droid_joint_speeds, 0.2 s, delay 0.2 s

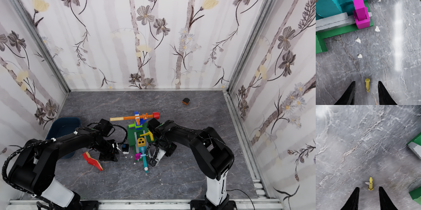R joints 40 107 69 -51 4 -103, 265 -103 35, 6 -6 -100, 61 79 -1, 28. L joints -21 92 48 -40 20 69, 239 157 37, -3 -34 -94, -100 3 1, 31. Camera -128 -65 903, 64 0 -77, 0 -100 0

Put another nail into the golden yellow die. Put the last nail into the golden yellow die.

[0.00, 0.03, -0.03, 0.06, 0.00, 0.00, 0.69, -0.01, 0.04, -0.04, 0.08, 0.00, -0.01, 0.65]
